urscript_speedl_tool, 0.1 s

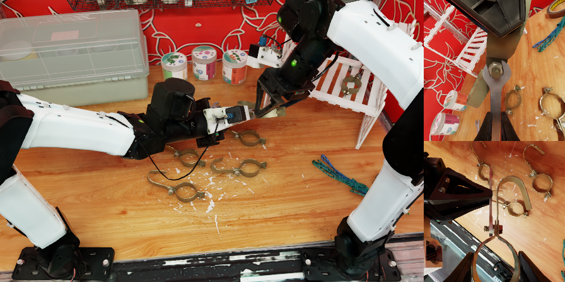R 122 475 501, -40 92 -4, 75 36 55, 50. L 50 534 529, 78 35 52, 21 64 -74, 10. Camera 708, 1 76 65, 100 -1 0

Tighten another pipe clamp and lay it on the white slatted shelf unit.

speedl(in_tool([0.000, 0.000, 0.000, 0.02, -0.04, -0.07]), a=5) # right
rq_move(234) # right
speedl(in_tool([0.003, -0.022, -0.005, -0.01, 0.02, 0.52]), a=5) # left
rq_move(255) # left
